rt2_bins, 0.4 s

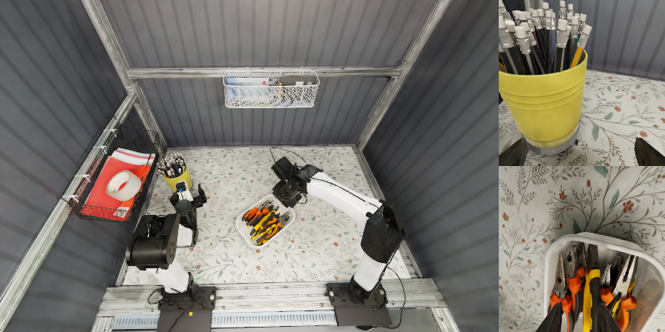R 326 -54 136, 22 17 -96, -67 -68 -28, 29. L 398 342 117, 96 21 -16, 23 -97 6, 89. Camera -89 76 884, 62 -1 -78, -2 -100 -1

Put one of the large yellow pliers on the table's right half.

0 129 128 128 129 128 128 172 128 128 128 128 128 128 0
